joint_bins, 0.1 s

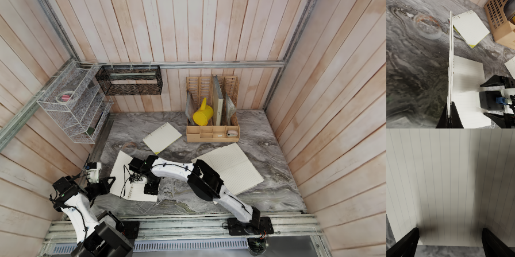R joints 67 139 118 -62 -2 -18, 194 154 16, 1 12 -99, 100 -9 0, 80. L joints 50 46 29 -55 50 32, 194 333 117, 72 -34 -61, -4 -89 44, 3. Camera -133 -50 879, 64 -1 -77, -3 -100 -1

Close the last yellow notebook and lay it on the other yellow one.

128 127 136 118 128 128 220 128 128 128 128 128 128 0
